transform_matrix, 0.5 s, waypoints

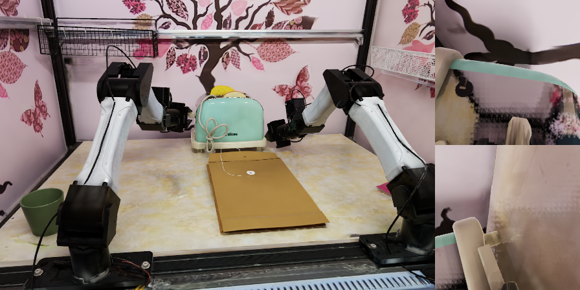R 647 -181 28, 79 42 -45, -40 -20 -89, 0. L 646 122 124, 81 -56 -17, 15 -8 99, 31. Camera -436 137 399, 93 -11 -34, -11 -99 0
right matrix: 0.462 -0.400 0.792 0.647 -0.887 -0.199 0.417 -0.181 -0.009 -0.895 -0.446 0.028; gripper: 0.000
left matrix: 0.563 0.148 0.813 0.646 0.827 -0.078 -0.557 0.122 -0.019 0.986 -0.166 0.124; gripper: 0.031

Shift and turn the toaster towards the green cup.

right matrix: 0.462 -0.399 0.792 0.647 -0.887 -0.199 0.417 -0.181 -0.009 -0.895 -0.446 0.028
left matrix: 0.563 0.144 0.814 0.646 0.826 -0.077 -0.558 0.122 -0.017 0.987 -0.163 0.125; gripper: 0.000
